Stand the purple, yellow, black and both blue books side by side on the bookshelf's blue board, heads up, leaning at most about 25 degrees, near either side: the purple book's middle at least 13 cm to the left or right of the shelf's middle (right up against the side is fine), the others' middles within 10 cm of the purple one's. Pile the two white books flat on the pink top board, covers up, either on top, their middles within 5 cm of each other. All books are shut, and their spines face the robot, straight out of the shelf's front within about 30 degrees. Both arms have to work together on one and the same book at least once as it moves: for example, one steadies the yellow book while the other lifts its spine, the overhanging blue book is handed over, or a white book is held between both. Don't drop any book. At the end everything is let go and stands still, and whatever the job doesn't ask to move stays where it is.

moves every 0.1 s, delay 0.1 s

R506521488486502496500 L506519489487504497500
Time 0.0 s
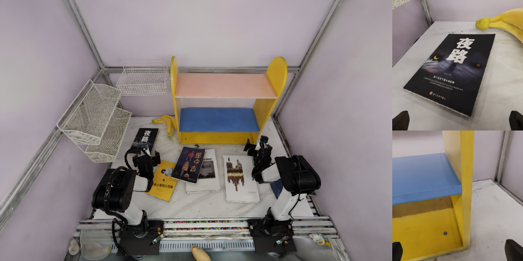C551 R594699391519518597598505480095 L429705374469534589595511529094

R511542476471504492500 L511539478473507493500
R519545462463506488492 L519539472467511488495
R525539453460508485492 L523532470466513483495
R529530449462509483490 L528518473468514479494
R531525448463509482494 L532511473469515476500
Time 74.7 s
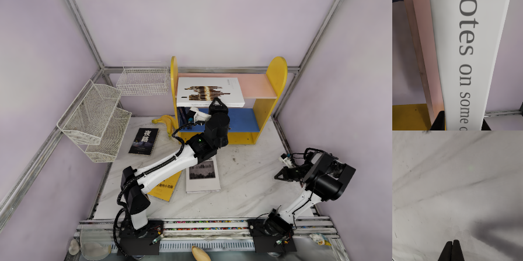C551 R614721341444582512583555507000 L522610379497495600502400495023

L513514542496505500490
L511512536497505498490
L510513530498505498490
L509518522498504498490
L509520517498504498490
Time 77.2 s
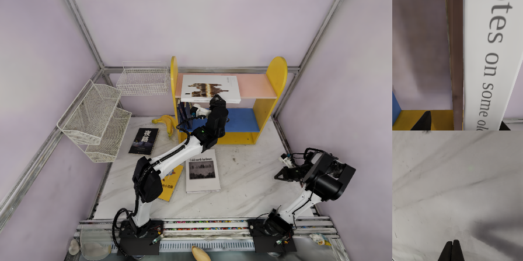C551 R614721341444582512583555507000 L525624395501500600501400500050

L496488466501498499500
L494490474500498500500
L492489484
L491489489
L492490492
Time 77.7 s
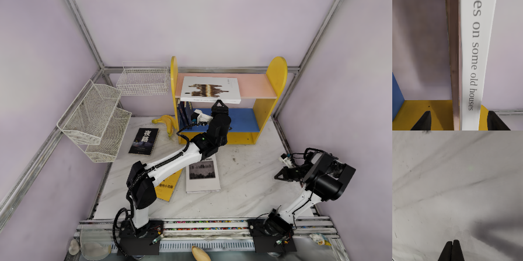C551 R614721341444582512583555507000 L526623386503500600501400500050

L493491492
L493490492
L494490492
L494491493
L496494495
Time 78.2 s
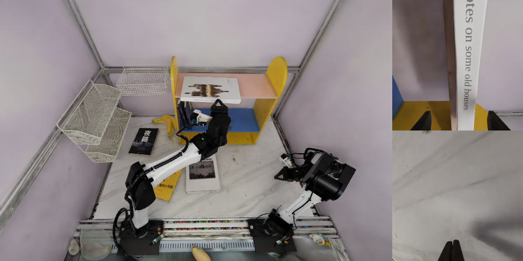C551 R614721341444582512583555507000 L525622385501500600501400500050

L498499498
L500502500
L501503501
L502502501
L502502501
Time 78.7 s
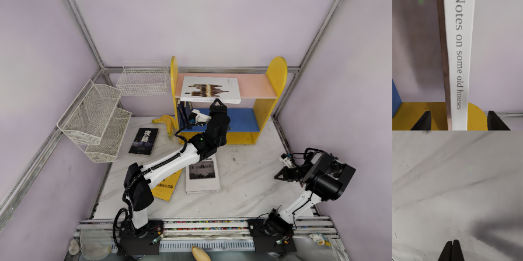C551 R614721341444582512583555507000 L524620384500500600501400500050

L502501501
L502501501
hold
L502501501
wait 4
R493500507501501499500 L500502501500500501494
R485500513503502498500 L498503501499500501494
R465497519504502497500 L496503501499500501483
R448491524506502497500 L494503501498499501486
R434485527507502497500 L491501500498499501478
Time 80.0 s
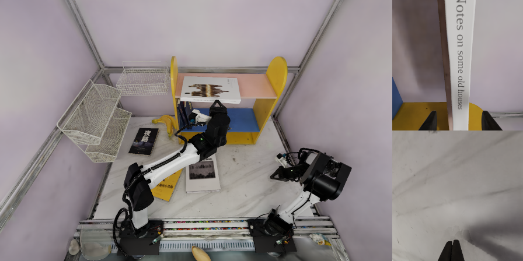C551 R606722343445583511583555506000 L524621384500500600501400500035

R429483529507503499500 L489498500498499500485
R425484528505503501500 L489496499499499499486
R423484527504504502500 L489493498500500497493
R422485524503504503500 L490491505500500497500
R421484521502504503500 L490491512501500497500
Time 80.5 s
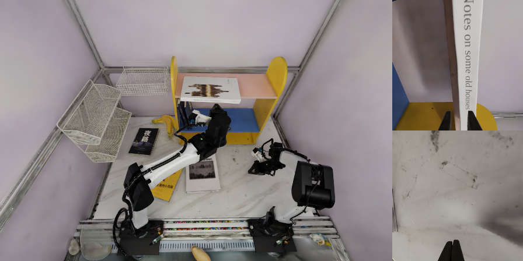C551 R574718348445583509583553515000 L524622384500503600504400503011

R425485518501504502500 L491492520500500497500
R429485516500503501500 L494492525501500497500
R446485518502503500500 L499497528
R459488520503503499500 L502505529
R479494518503504499500 L503507529
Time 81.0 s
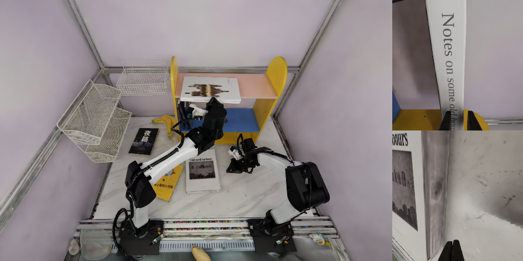C551 R545714347443582501581556516000 L521619391499501600502400501011

R491497515503504499500 L502505529
R497497515504503499500 L500503526499500499500
R497496515505502499500 L499502522
R497496515506501499500 L498500514501500497500
R497495515506501499500 L497497509502499496500
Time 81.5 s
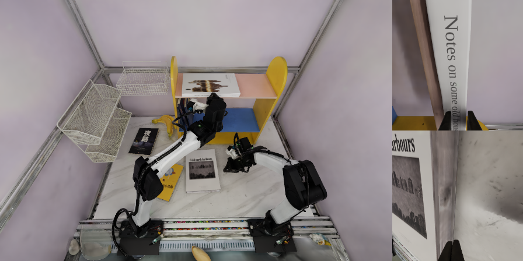C551 R542714348444583501582556512000 L521619399499501600502400501011

R497496514506501499500 L499503487500502498500
R498497509504500500500 L502508468498504500500
R499499505 L497529455492512506500
L492537449488520509500
L478550452483528513500
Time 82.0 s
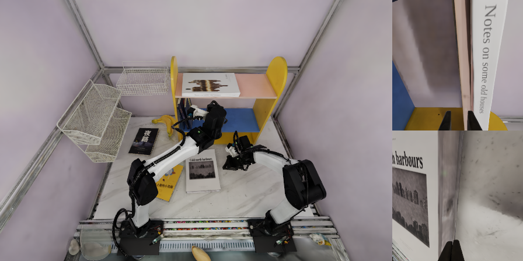C551 R541713351444583505583555514000 L522629391506509599510401508011

L471561458479533515500
L468575460476536518500
L471584459474539520500
L474588453473542521500
L474587449472543520500
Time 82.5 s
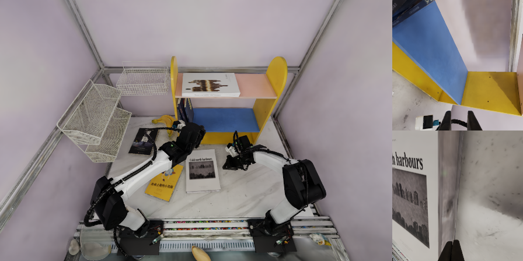C551 R541713352444583505583555514000 L507655375535541584537412528011

L473583446472543519500
L471580444472543518500
L471577444474543517495
L471575445474543516495
L474573454477541515500
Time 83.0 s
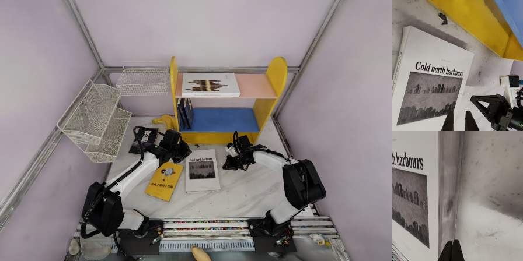C551 R541713352444583505582555515000 L493686359550575542571436530005

L475571461479538514500
L481555473486531510496
L486541484492524506500
L493521491497515502500
L497508495499509500500
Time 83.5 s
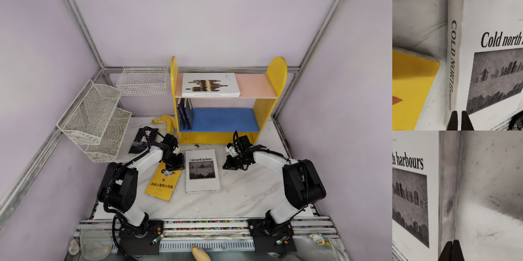C551 R541713352444583505582555515000 L485709350545589506588454512000

L499502496499504499500
L499501496
L499501496
L499501496497500499500
L498501497
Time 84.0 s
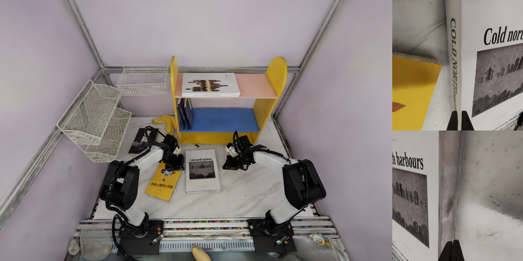C551 R541713352444583505582555515000 L485710349546589504589454506000

L498501498
L499501498
hold
hold
hold
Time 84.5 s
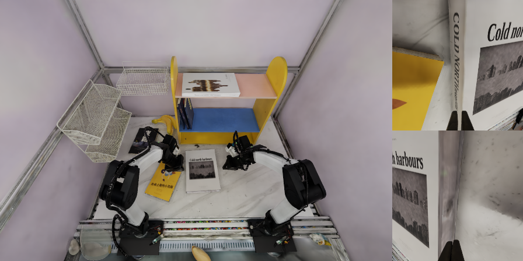C551 R541713351444583505582555515000 L484710349546589502588454507000

R498500500501501500500 L497502497499499504500
R497501501503501501500 L494505493497499508500
R495502499503501501500 L493506492498499513500
R493504496503502501500 L492507493499499517500
R493508492 L497507498502500516500
R494510491502502500500 L499508504505499514500
R496511496503502500500 L498511507505498510500
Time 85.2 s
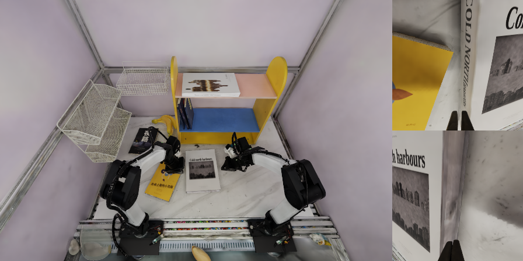C551 R539715350443582506582555516000 L483712345535594499594465506000

R498513499504502500500 L499513509505498506500
R499514501503502500500 L498516509504498504500
R499518500502502499500 L498519505503498503500
R500521498 L497521501502498503500
R501524495498502498500 L497520499501498503500
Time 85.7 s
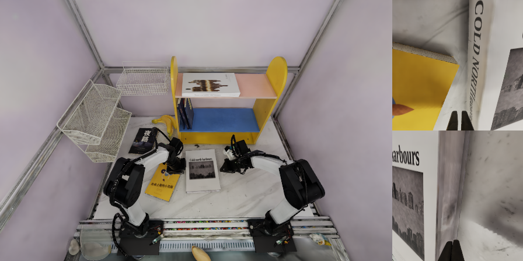C551 R538718350442581508581556517000 L483717347530595501595470505000

R503523493497502497500 L497516498500498503500
R503519492497501497500 L496513498500498504500
R503514493498501497500 L497509498500499503500
R503511494499501497500 L497507499501499503500
R503510495499501497500 L498506499501499503500
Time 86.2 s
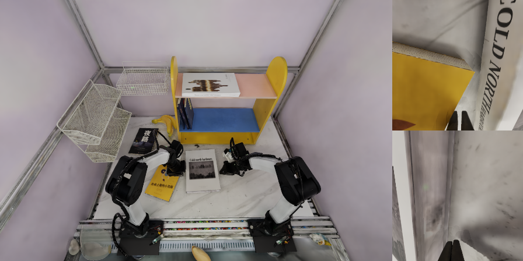C551 R538723349442582506581556516000 L483721346529596500596471506000

R503509495499501497500 L498505499501499503500
R503510495499501497500 L498505499501499503500
R503509495499501498500 L498505499
R503508495 L498504499
R502505497 L498503500
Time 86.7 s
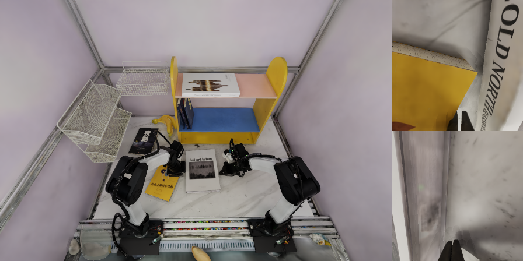C551 R538724348444582506582555515000 L482722345528596500596472506000

hold
hold
hold
hold
hold
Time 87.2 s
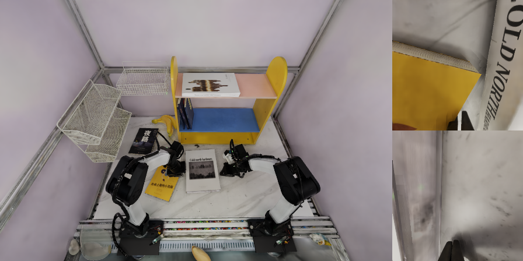C551 R538725348444583506582555515000 L482723345527596501596473507000

R500500500 L503500500
L506500501500499500500
R500501500 L513500501
R500502500 L518498503
R501504499499500499500 L523496505
R503507497498501498500 L526494508
R504508496497501497500 L524494507
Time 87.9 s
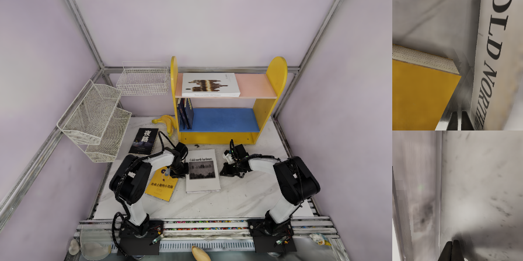C551 R538725348444583506582555515000 L487724344525597500597475507000

R505509495497501497500 L520495506501499498500
R505509495497501497500 L514495506
R505509495497501497500 L510495506
R505509495497501497500 L508494506
R505509495497500497500 L508494506
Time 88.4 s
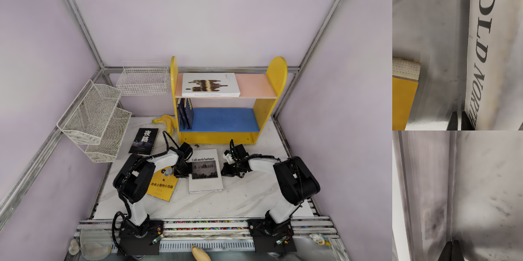C551 R538725348444583506582555514000 L491724344524597500597476508000

R505509495497500497500 L508494506501501497500
R505509495497500497500 L508494506502501497500
R505509495497500497500 L508495506502501497500
R505509495497500497500 L508495505502501497500
R505509495497500497500 L508495505502501497500
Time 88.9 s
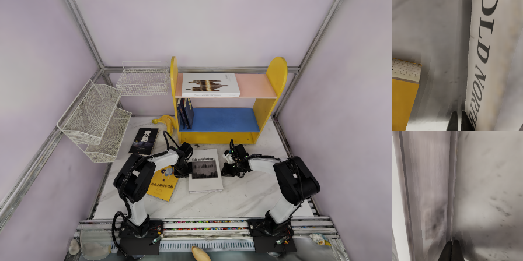C551 R538725348444583506582555514000 L491724345524597500597477509000

R505509495497500497500 L507495504502501497500
R505509495497500497500 L507496504502501497500
R505509495497500497500 L507496503502501497500
R505509495497500497500 L507496503502501497500
R501507494498499498500 L515493505503503492500
R498505494498498500500 L524490506505504487500
R495504494498498501500 L530482507506505482500
R493503493498497502500 L537473507507507477500
R494503493498497502500 L539464508508507474500
R494503493498497502500 L541456509508507471500
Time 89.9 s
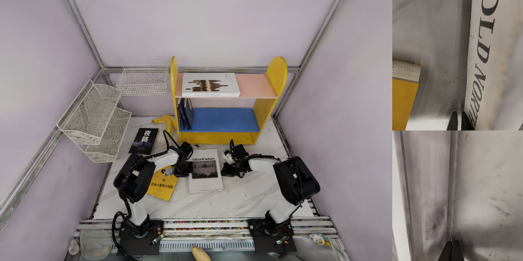C551 R538725348444583506582555514000 L491723345524597500597476508000

R495503493498497502500 L543450510509508468514
R495503493498497502500 L546447510509509465506
R496503493498497502500 L545447508509510461508
R496503493498496502500 L544447506509511457500
R496503493498496502500 L539449504508510456516
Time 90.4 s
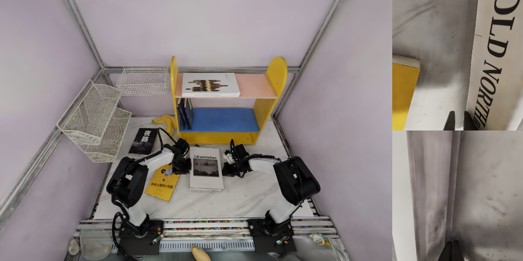C551 R539725348444583507583555513000 L491715347536593504593464507006

R497503493498496502500 L536452500508511455512
R497503493499496502500 L535456497507512457516
R497503492499495502500 L534457495507512458511
R497503492499495501500 L534455496509512459515
R498503492499495501500 L535455496510512459510
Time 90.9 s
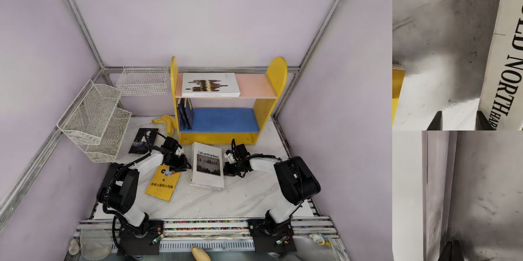C551 R540725348444583507583555511000 L493708350562578510578437507030

R498503492500495501500 L535457494509512461513
R498503492500495501500 L534462491508511463508
R499503492500494500500 L532468487505511467506
R500503492501494500500 L527477484503509472500
R501503493500495500500 L522483484500506477500
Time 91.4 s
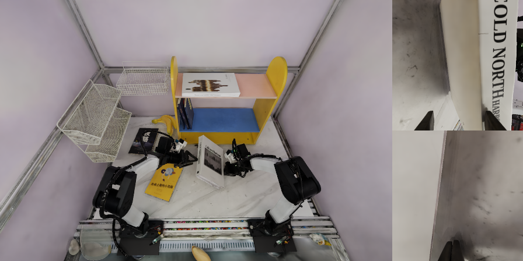C551 R540725349444582507582555511000 L503694353589544513546411491045

R502503493499497500500 L515484491498502479500
R503503494 L510496489491500485500
R504503494 L507509484484500490500
R504503494 L500516483482500496500
R504503494 L495518485483499501500
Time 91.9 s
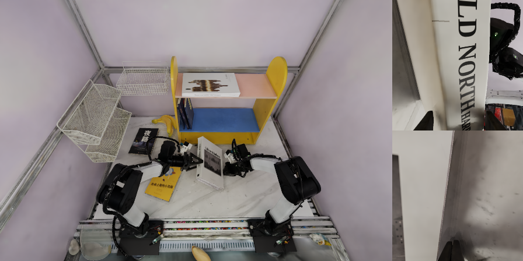C551 R540725349443582507582555514000 L510691348596526507526404496046

R504503494499499499500 L491509491489499501500
R504503495 L488504493493499501500
R504503495 L488500495495498501500
R505503496 L488497496498498500500
R505503496 L489496497
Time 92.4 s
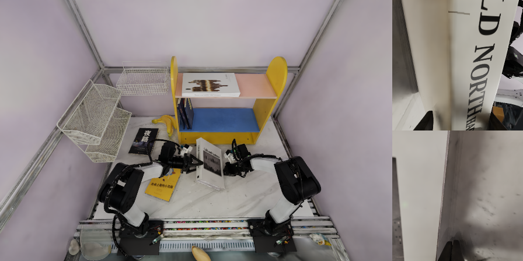C551 R540725349443582507582556515000 L510692346597525504525403503046

R504503495 L490498498
R504503495 L491501497
R504503495 L492501497
R504503495 L492502497
R504502496 L491502497
R504502497 L492502497
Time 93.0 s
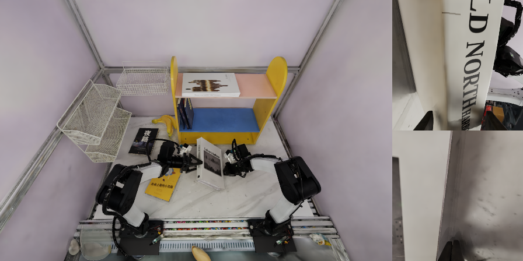C551 R540725349443582507581556516000 L509690347597524505524403502046

R504502497 L495503497
R503502497 L498503498
R503502497 L500503498
R503502497 L500502499
R503502497
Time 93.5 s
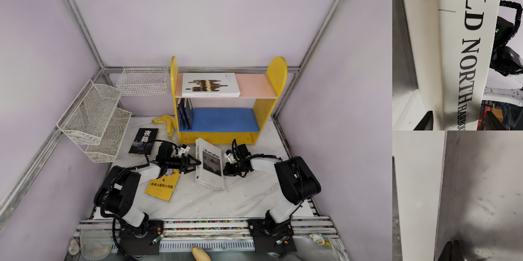C551 R540725348442581507581556516000 L507691346597525506525403504046

R502502497
R502501497
R502501498 L500507495493500507507
R502502498 L499515489486499513507
R502501498 L503509491488500517518
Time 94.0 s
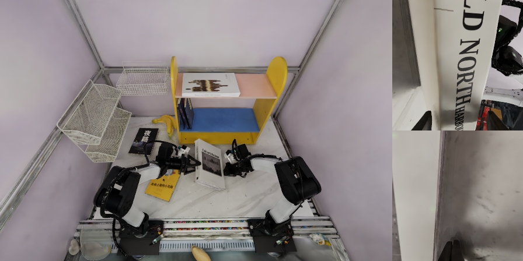C551 R541725348443582506581556516000 L507692345596528505527404508051

R501501498 L508499496495500520514
R501501498 L509498501501501519510
R501501499 L507504504504500519500
R501501499 L503514505504500519500
R501501499 L501519506503499519500
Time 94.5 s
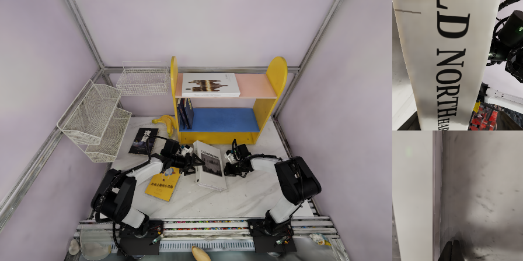C551 R541725348443582506581556516000 L510692343589545502545411512069

R501501499 L501518508504500516493
R501501499 L502518509504500515493
R501501499 L503513510504500511492
R501501499 L504507511505500508495
R501501499 L504504510504499505460
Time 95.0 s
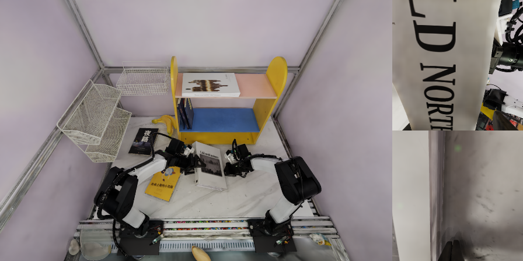C551 R541725348443582506581556516000 L510696344581558502558419509060

R501501499 L503503509503499504460
R501501499 L503503507502500503460
L504502507502500502466
L504502507502500502466
L504502507502499502466
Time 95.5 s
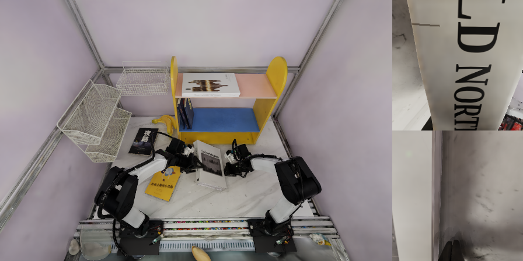C551 R541725348443582506582556516000 L510696345580560503560420507035

R506500493497500498500 L497502499498500504490
R510499488495499497500 L490501491493500506490
R514494490496499498500 L484490492494500504490
R517489497 L480480493495500502490
R513485506503500501500 L482474497499499500490
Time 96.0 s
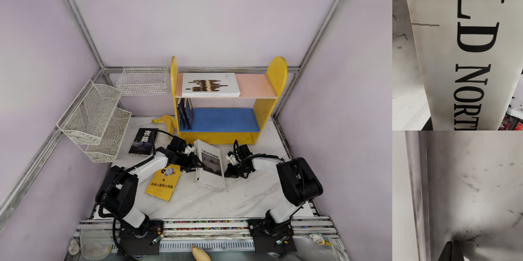C551 R545725344445584502583554512000 L509695345578563502563423507035

R508482515508500502500 L486469502503499497490
R500482519510499504500 L493473502505500496490
R495482520511498505500 L496479501504501496490
R492483520511498505500 L497485499503501496490
R491483521510499505500 L498487498502501497490
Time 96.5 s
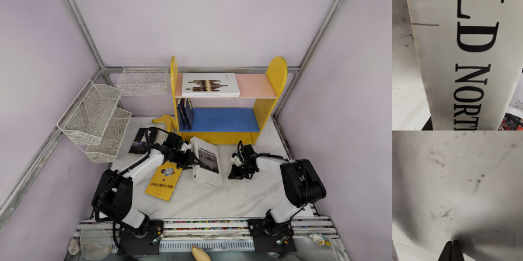C551 R550725342448586498585552509000 L506690346577564504564423508035

R491483522511499506500 L498487499502501496490
R490483522511499506500 L499487499502501496490
R490483522511499506500 L499487499502501496490
R491485519509500505500 L501490498502501497490
R493489514506500504500 L501494498
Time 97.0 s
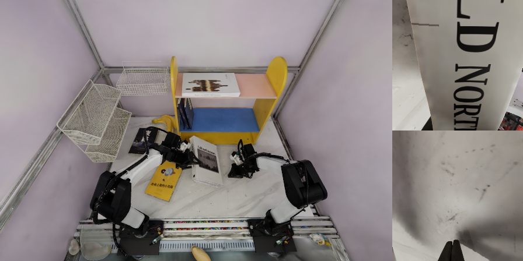C551 R549723345447585503584553512000 L505688346578563505562422507035

R496495506502500503500 L501498499
R498499501
hold
R501502499
R501502499
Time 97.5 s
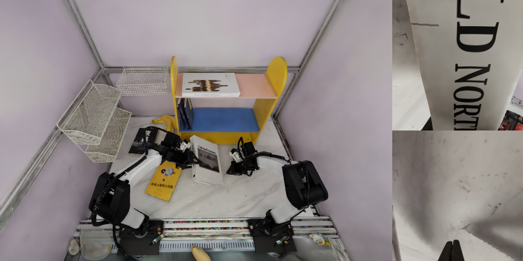C551 R547720348444582506582555515000 L505687345579561504561421506035

R501502499
R501502499
R501502499
R501502499
R500502499
R500502498
R500502498
R500502498
R500502498
R500502499
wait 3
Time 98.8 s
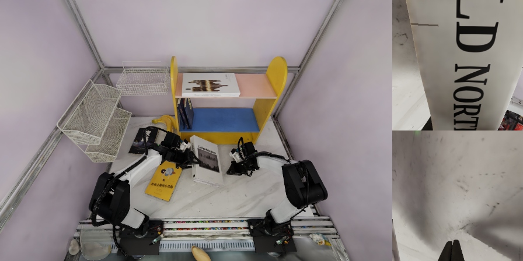C551 R548721348444583505582555514000 L505687345579561504561421506035

hold
L498489500500495499490
L496477498500490498490
L491454493503483496490
L487437488505477495490
L483428485506473494490
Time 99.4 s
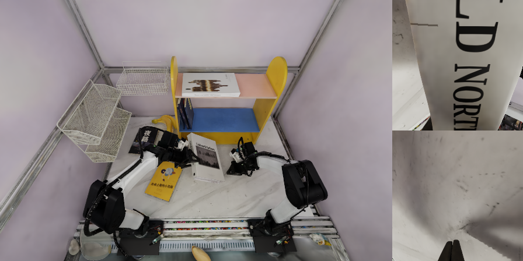C551 R548721348444583505582555514000 L504677345580559514558419509035

L482428484504471494490
L481427490504469494490
L480421495506467493490
L483415500510466490490
L484414503512464488490
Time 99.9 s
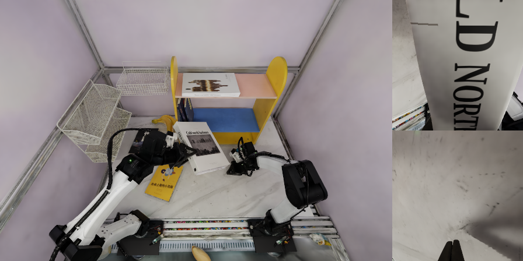C551 R548721348444583505582555514000 L500644337578545544545411511035

L489420510513464485490
L491426517513464483490
L496430525513462480490
L501428529515461476490
L508430533515459471490
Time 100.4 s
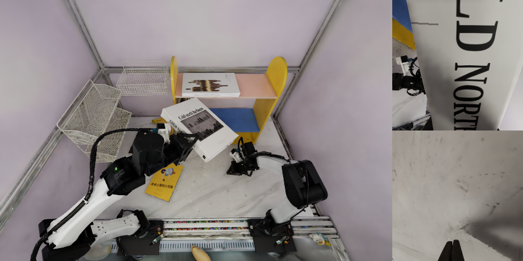C551 R548721348444583505582555514000 L504615335567522571527404505035

L509432535516458467490
L513444539514456468490
L515456540513456469490
L517471538511459476490
L518483534509462482490
